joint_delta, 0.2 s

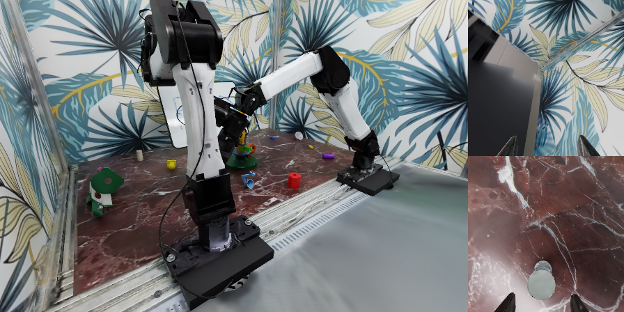R joints 69 128 102 -37 14 21, 230 184 72, 36 33 -88, 69 -72 1, 43. L joints -5 99 75 71 64 86, 402 116 452, 22 -92 31, 67 -8 -73, 46. Camera -301 462 349, 77 -53 -36, -57 -82 0

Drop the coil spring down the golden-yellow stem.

R495515516518490493499
